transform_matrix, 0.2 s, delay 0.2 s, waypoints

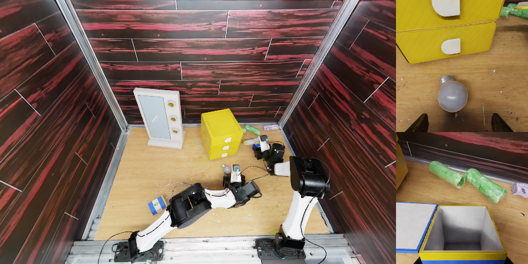R 520 -330 67, 91 15 -38, 22 -97 13, 49. L 336 -137 54, 91 1 -42, 1 -100 0, 64. Camera -76 60 882, 66 -2 -75, -2 -100 1
right matrix: 0.350 0.217 0.911 0.520 0.203 -0.967 0.152 -0.330 0.915 0.132 -0.382 0.067; gripper: 0.049
left matrix: 0.422 0.009 0.907 0.336 0.003 -1.000 0.009 -0.137 0.907 -0.001 -0.422 0.054; gripper: 0.064

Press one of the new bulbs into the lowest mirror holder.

right matrix: 0.169 -0.046 0.985 0.539 -0.021 -0.999 -0.043 -0.327 0.985 -0.013 -0.170 0.068; gripper: 0.047
left matrix: 0.428 0.009 0.904 0.335 -0.003 -1.000 0.011 -0.136 0.904 -0.007 -0.428 0.053
